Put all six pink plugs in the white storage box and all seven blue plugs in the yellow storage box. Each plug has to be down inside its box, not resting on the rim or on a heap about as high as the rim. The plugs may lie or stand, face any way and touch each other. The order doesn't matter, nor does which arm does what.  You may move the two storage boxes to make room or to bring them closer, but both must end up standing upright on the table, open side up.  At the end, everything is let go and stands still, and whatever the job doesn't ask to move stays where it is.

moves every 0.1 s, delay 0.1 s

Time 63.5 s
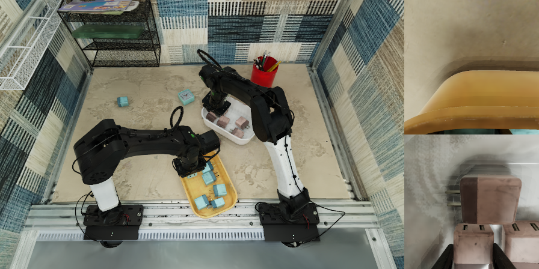C559 R508709397491599512580514442040 L485711331497600504593501538052

L487465496498500504500
R501499500500500500514 L483445501497508503500
R500497500500500500512 L481433507496517502500
R503482495498500499511 L473434524497525498517
R505465489497500499500 L466441536497530497517
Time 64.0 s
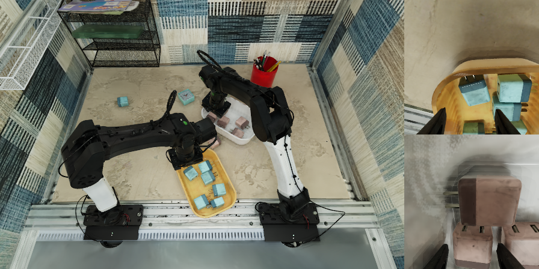C559 R508710397492599512580513442052 L482695334498600504595500532056

R508443481498505495500 L455459547498533496510
R511431473498510491500 L453473552499536496500
R506432458501516485523 L454490552501539495500
R501438447504521481523 L459499554503543495500
R494465438506519481513 L463504554504546494500
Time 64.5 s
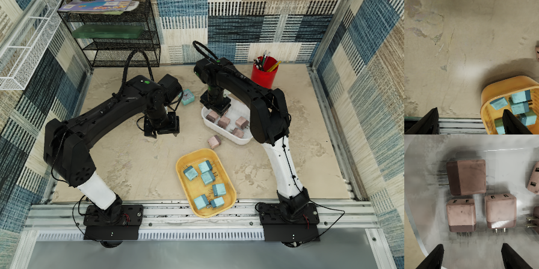C559 R508696388508599508575499434074 L459681357505600504600495500069

R489487438507515484500 L464507555506548494500
R501505450505510488500 L465508556508550494500
R510513465502507491500 L464508557510551494500
R511501486503506497500 L464507559512552495500
R506488501506505502500 L463507560514553495500
